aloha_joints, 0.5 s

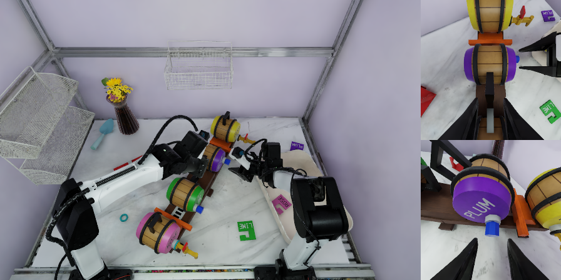R joints 4 97 47 8 -43 -46, 393 -158 100, 49 72 -49, 87 -45 21, 45. L joints -47 105 91 -42 -12 -15, 347 -21 178, 52 -27 -81, -47 -88 -1, 41. Camera -126 -55 884, 64 -1 -77, -2 -100 0
[-0.816, 1.829, 1.586, -0.732, -0.204, -0.263, 0.42, 0.075, 1.691, 0.825, 0.139, -0.754, -0.802, 0.47]

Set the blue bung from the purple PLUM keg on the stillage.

[-0.805, 1.863, 1.571, -0.662, -0.194, -0.254, 0.42, 0.127, 1.718, 0.849, 0.178, -0.690, -0.743, 0.48]
